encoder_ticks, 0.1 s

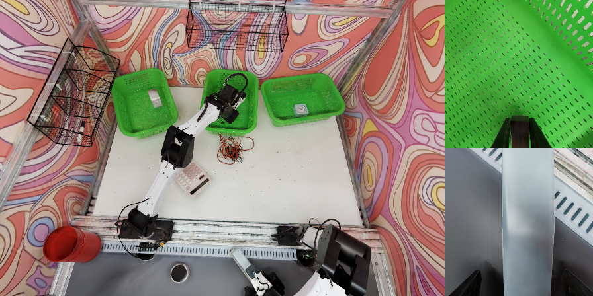R joints 150 101 52 -53 29 113, -162 -117 24, 39 33 -86, 64 -77 -1, 80. L joints -30 154 139 -44 0 15, 554 -8 37, 46 -25 -85, -66 -74 -14, 18. Camera -117 13 963, 46 1 -89, 4 -100 1
3759,3200,2643,1448,2376,3337,80,1704,3801,3633,1551,2045,2216,18

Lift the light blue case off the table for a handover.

3752,3200,2625,1466,2373,3325,80,1704,3797,3620,1569,2044,2217,0
